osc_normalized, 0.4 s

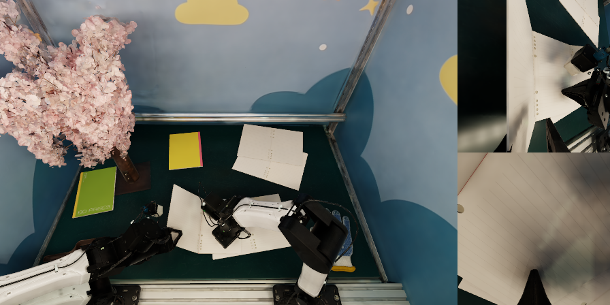R 193 -64 18, 10 8 -99, 69 -72 1, 0. L 167 105 99, 54 -50 -68, -4 -82 57, 29. Camera -130 -63 885, 63 -1 -78, 0 -100 1

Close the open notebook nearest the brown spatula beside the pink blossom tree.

[0.000, 0.000, 0.040, 0.000, 0.000, 0.000, 1.00, -0.016, -0.096, 0.085, 0.111, -0.191, 0.095, 0.55]
